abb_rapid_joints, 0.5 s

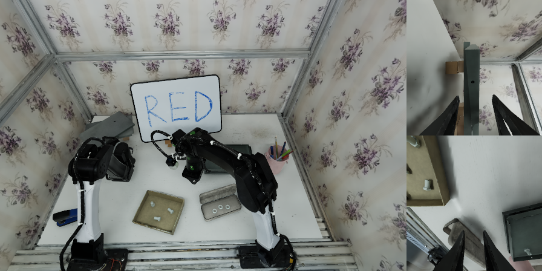R joints 41 115 98 -74 -2 -28, 270 -42 107, -2 3 -100, 95 -32 -3, 27. L joints -7 136 57 77 -52 -91, 500 389 71, 68 73 -2, 2 0 100, 50. Camera -146 -66 863, 65 -2 -76, -2 -100 0
T_ROB_R: MoveAbsJ [41.5,115.4,98.2,-74.3,-2.1,-28.2], vmax, fine, tool0;
T_ROB_R: g_MoveTo 27.4;
T_ROB_L: MoveAbsJ [-6.6,136.0,56.6,77.1,-52.2,-90.8], vmax, fine, tool0;
T_ROB_L: g_MoveTo 50.5;

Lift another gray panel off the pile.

T_ROB_R: MoveAbsJ [54.7,117.9,101.7,-75.0,-1.1,-0.1], vmax, fine, tool0;
T_ROB_R: g_MoveTo 28.1;
